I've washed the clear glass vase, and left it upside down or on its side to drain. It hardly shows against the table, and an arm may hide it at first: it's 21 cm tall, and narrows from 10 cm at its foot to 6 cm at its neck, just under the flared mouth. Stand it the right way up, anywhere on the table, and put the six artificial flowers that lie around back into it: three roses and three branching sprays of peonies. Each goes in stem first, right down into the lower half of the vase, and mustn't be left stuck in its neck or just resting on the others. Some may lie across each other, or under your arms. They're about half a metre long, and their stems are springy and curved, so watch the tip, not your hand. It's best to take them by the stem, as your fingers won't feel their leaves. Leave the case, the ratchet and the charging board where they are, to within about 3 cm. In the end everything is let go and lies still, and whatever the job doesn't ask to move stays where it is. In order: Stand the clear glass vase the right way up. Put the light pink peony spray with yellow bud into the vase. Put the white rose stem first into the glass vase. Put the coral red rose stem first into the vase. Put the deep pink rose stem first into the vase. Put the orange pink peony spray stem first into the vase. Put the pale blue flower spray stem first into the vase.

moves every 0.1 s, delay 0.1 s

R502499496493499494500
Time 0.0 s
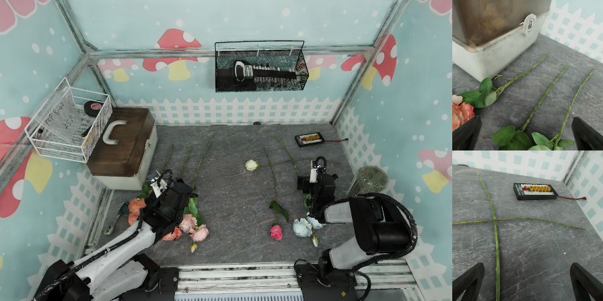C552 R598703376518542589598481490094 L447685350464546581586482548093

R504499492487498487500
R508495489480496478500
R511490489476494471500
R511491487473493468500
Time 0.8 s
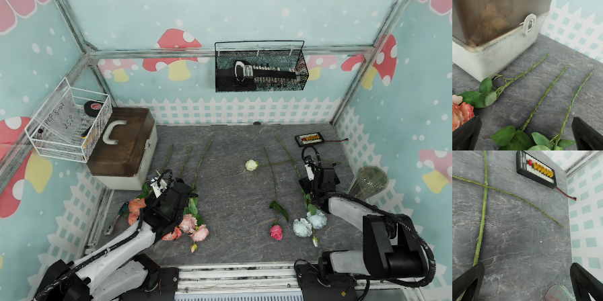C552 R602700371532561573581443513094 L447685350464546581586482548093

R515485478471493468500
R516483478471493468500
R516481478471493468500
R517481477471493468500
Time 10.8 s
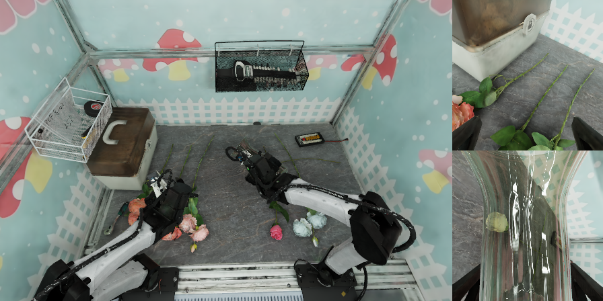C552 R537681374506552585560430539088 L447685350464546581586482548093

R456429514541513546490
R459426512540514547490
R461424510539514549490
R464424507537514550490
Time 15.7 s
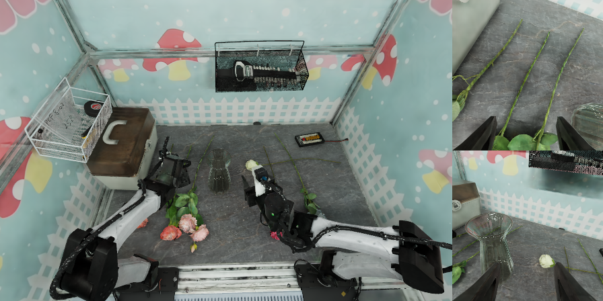C552 R528658348466514593593492535055 L456690367495575566596486524057

R543469468489476500484 L530517525474537487482
R542462463490475501492 L529519524475537486489
R542449466496482505500 L526524526480530488494
R541443469502488507500 L523529528485523490500
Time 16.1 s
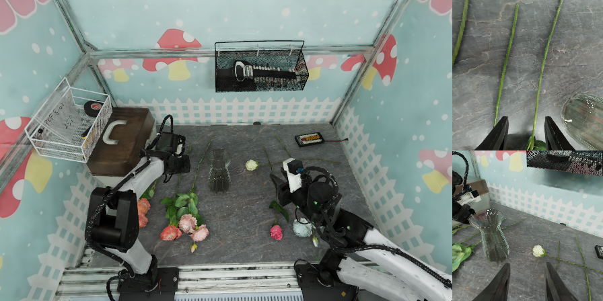C552 R547648343454523586588497548037 L462696380521588543598478498036

R521461476503490505500 L517521514491515493500
R504477483503490503500 L510510504495509495500
R493488487503491502500 L505498497498505496500
R494486491505493503500 L503494499500504497500
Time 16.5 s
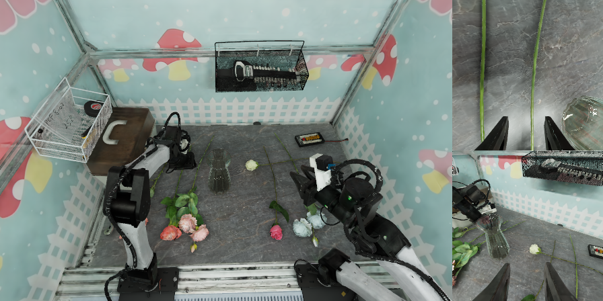C552 R556639338450524583586501551037 L466704385530590530595472488035

R497481494507496504500 L502494500500503497500
R498478495508496505500 L501494501500502497500
R499478496508498505500 L501495501
R500480497508499504500 L500497501
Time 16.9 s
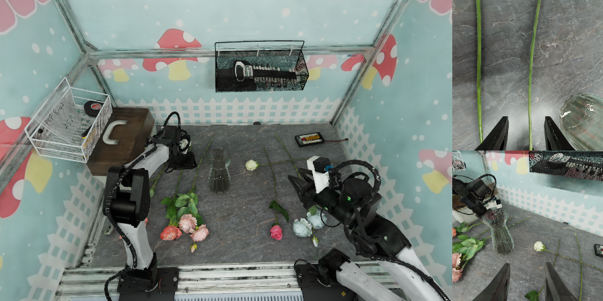C552 R555640336446525581583501555037 L467703385533590529594470486035

R500484500506500503500
R501490501504500502500
R501494501
R500497500
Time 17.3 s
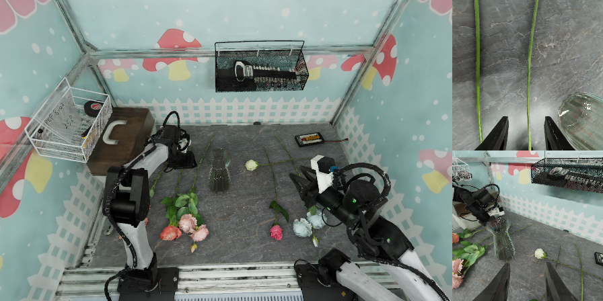C552 R555636336445518581583500556037 L467703385534589529594469485035

hold
hold
hold
hold
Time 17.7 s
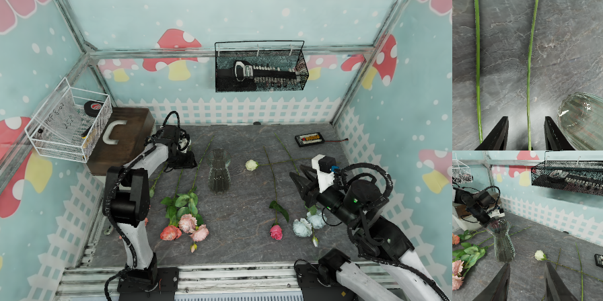C552 R555635336445517581583500556037 L467703385534589529594469485035

hold
L505511505
L509521510502500500500
L512530512
L513535513
L514534508
L513532504
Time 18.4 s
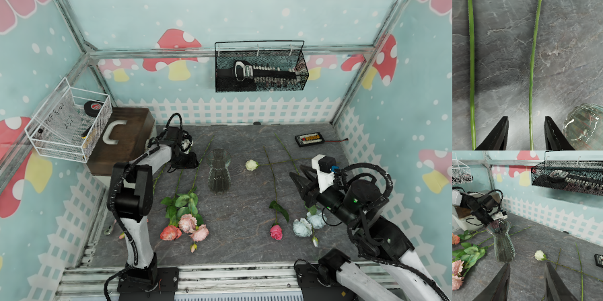C552 R555635336445517581583500556037 L469709389535589531594469484035

L510529501499499501494
L508528500498499502494
L507523498498499502476
L506519497498499502479
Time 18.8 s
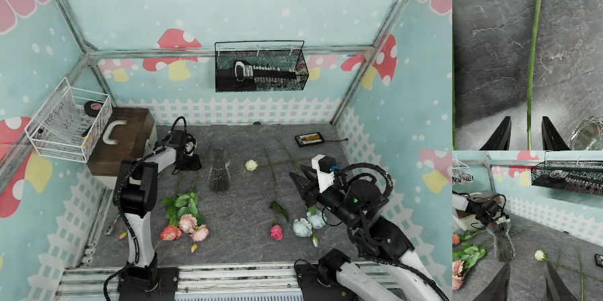C552 R555635336445517581583500556037 L472715390535589530593469483025

L505513497499499502479
L503511497499499501490
L502511496
L502512496
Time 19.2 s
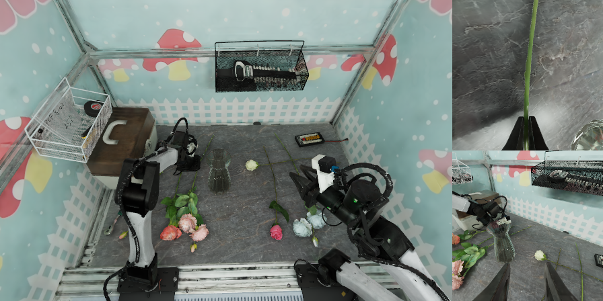C552 R555635336445517581583500556037 L473716391535589530594469484003

L500499492497499502500
L499485488495499502497
L488464488495501503497
L478442489495503503497
L461430496499504505497
L445425504502505506497
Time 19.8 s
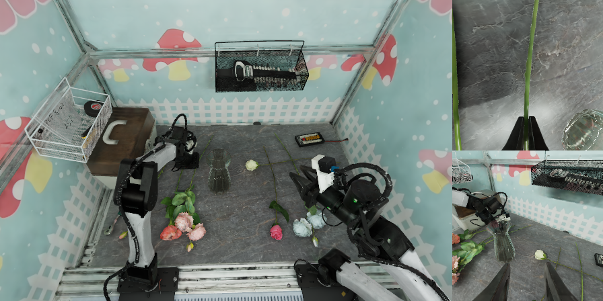C552 R555635336445518581583500556037 L470709390534590526594470484003

L436429501505507511497
L434435495505510516497
L451439484507514523497
L467436480509516528497
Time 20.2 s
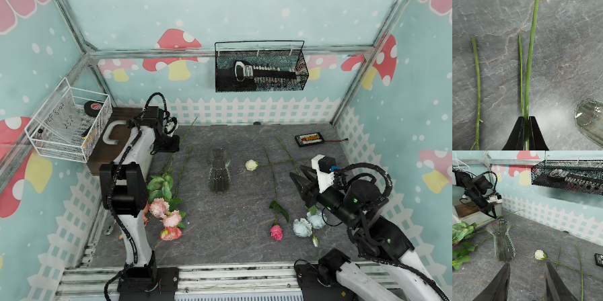C552 R555635336445518581583500556037 L449687396525591534596481479003

L487437475511518531497
L499437474512519533497
L507440471512519534497
L508443471511518535497
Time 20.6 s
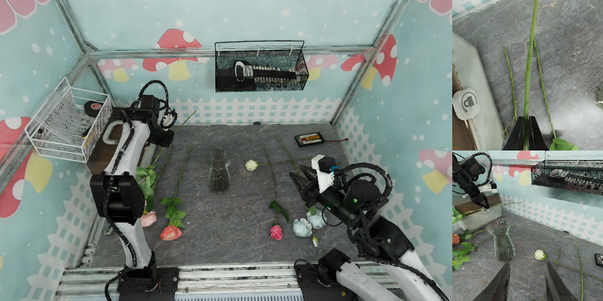C552 R555635336445518581583500556037 L446670391507591541592510462003

L506443470511516535497
L504442468511515536497
L502441466510515537497
L500438465510515537497
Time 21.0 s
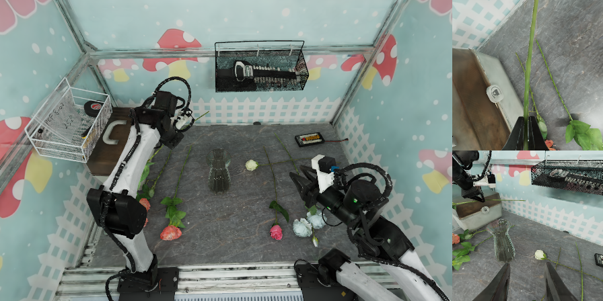C552 R555635336445518581583500556037 L453656384488586550574541447003

L498437466510515537497
L496437467509515537497
L496436468509516537497
L497436469509516537497
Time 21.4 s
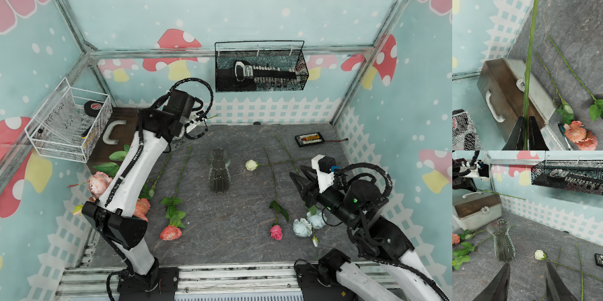C552 R555635336445518581583500556037 L458639376474574562545566440003

L497437469510516537497
L498437470510517536497
L498438471510517536497
L499438472510517536497
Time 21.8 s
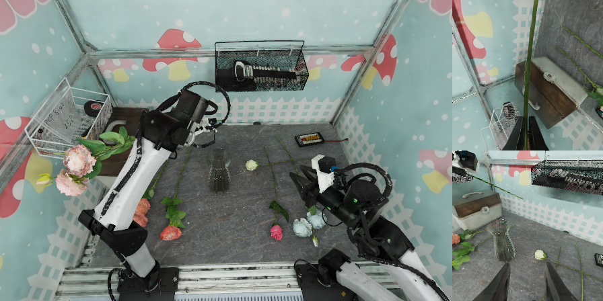C552 R555635336445518581583500556037 L463622369468558574508580441003

L500443473508517536497
L501447475506516536497
L503455478503516537497
L505462480501515537497
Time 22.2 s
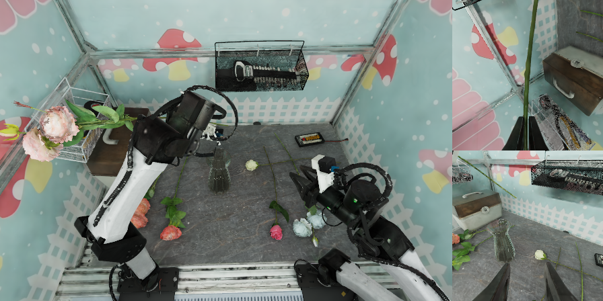C552 R555635336445518581583500556037 L468607362470543585471581449003

L509475486498515538497
L513485491496514539497
L513495495496511533497
L512499496497509526497
